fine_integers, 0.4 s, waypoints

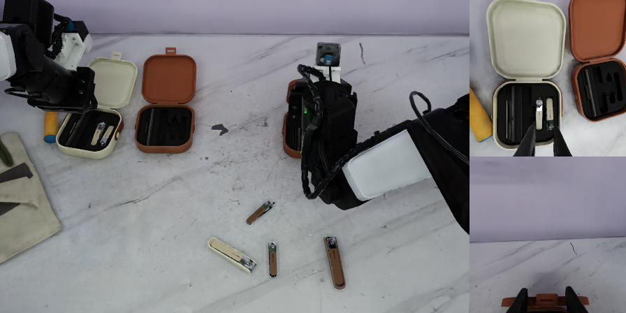R 477 -137 135, 98 -10 -16, -10 -99 4, 36. L 462 266 92, 41 -22 -89, -19 -97 15, 17. Camera -119 -3 724, 59 1 -80, 1 -100 -1
47716,-13724,13466,23253,-741,19731,3639,46199,26569,9231,28709,-2278,6526,1720

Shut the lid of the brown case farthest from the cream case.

48621,-14179,10180,26993,-881,14713,3894,46198,26571,9225,28727,-2270,6506,1680
